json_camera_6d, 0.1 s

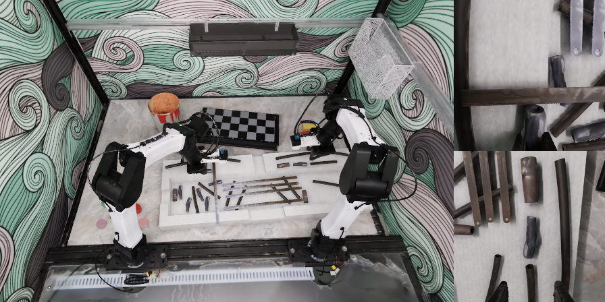R 311 9 937, -21 55 81, -9 -84 54, 36. L -89 74 966, 26 53 81, 7 82 -56, 12. Camera 918, 1 -55 -83
{"right": {"position": [0.311, 0.009, 0.937], "rotation": [-0.975, -0.042, -0.220, -0.086, -0.836, 0.542], "gripper": 0.036}, "left": {"position": [-0.089, 0.074, 0.966], "rotation": [0.964, -0.200, -0.176, 0.069, 0.825, -0.561], "gripper": 0.012}}

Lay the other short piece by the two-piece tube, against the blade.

{"right": {"position": [0.311, 0.009, 0.937], "rotation": [-0.975, -0.042, -0.219, -0.086, -0.835, 0.543], "gripper": 0.036}, "left": {"position": [-0.088, 0.070, 0.969], "rotation": [0.966, -0.203, -0.157, 0.087, 0.833, -0.546], "gripper": 0.000}}
